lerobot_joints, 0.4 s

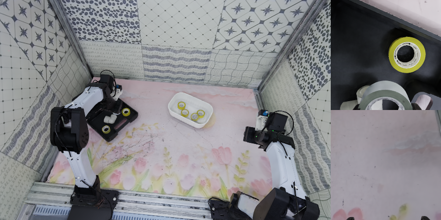R joints -19 69 51 -38 -5 -8, 305 -386 150, 55 -8 -83, -14 -99 0, 55. L joints 0 110 86 -49 2 12, 428 302 84, 26 -5 -96, -21 -98 -1, 46. Camera -106 -6 886, 57 4 -82, 9 -100 1
{"right_j1.pos": -19.3, "right_j2.pos": 68.8, "right_j3.pos": 51.4, "right_j4.pos": -38.5, "right_j5.pos": -5.2, "right_j6.pos": -8.1, "right_grip.pos": 60, "left_j1.pos": -0.4, "left_j2.pos": 110.3, "left_j3.pos": 85.9, "left_j4.pos": -49.3, "left_j5.pos": 2.3, "left_j6.pos": 12.3, "left_grip.pos": 49}

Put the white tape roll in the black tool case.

{"right_j1.pos": -19.3, "right_j2.pos": 68.8, "right_j3.pos": 51.4, "right_j4.pos": -38.5, "right_j5.pos": -5.2, "right_j6.pos": -8.1, "right_grip.pos": 60, "left_j1.pos": 2.5, "left_j2.pos": 114.8, "left_j3.pos": 84.7, "left_j4.pos": -42.6, "left_j5.pos": 4.9, "left_j6.pos": 16.6, "left_grip.pos": 34}
